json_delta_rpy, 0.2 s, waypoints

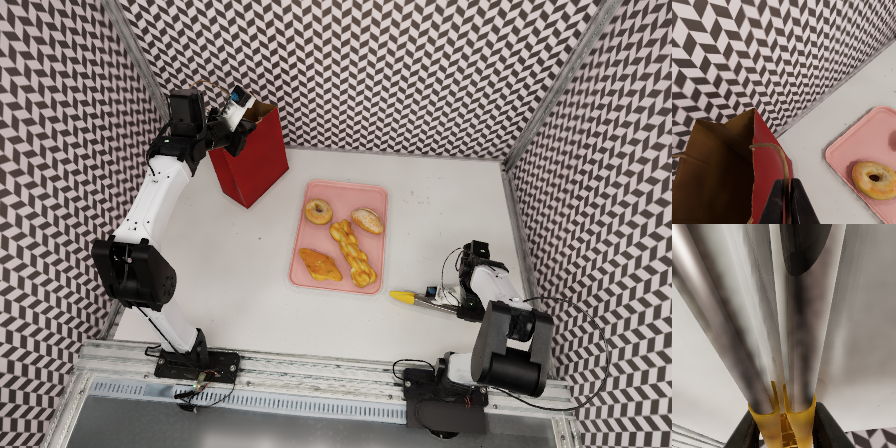R 187 -388 29, -6 -31 -95, 97 -23 1, 35. L 510 214 331, 77 -46 -45, -59 -77 -22, 4. Camera -130 -41 975, 51 3 -86, 8 -100 1

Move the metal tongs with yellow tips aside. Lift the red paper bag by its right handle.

{"right": {"position": {"x": -1.8, "y": 2.8, "z": 0.0}, "rotation": {"roll": 0.1, "pitch": 1.6, "yaw": 2.0}, "grip": 0.80}, "left": {"position": {"x": 0.3, "y": 0.4, "z": 0.2}, "rotation": {"roll": 0.3, "pitch": 0.2, "yaw": 0.0}, "grip": 0.01}}
